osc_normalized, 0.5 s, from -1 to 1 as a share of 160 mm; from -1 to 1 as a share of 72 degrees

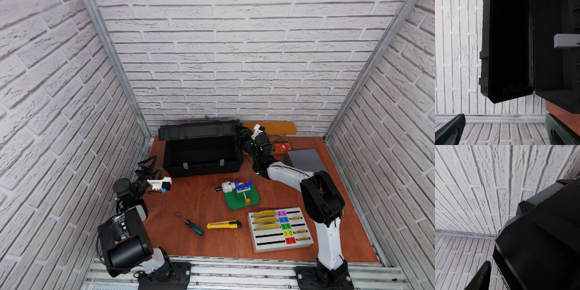R 549 27 272, 84 54 7, 10 -2 -99, 40. L 373 376 220, 93 -37 0, 0 0 -100, 88. Camera -91 82 894, 65 3 -76, 3 -100 -2

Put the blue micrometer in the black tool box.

[0.069, 0.024, 0.021, 0.009, -0.066, -0.006, 0.47, -0.004, 0.002, 0.004, 0.000, 0.000, 0.000, -0.99]
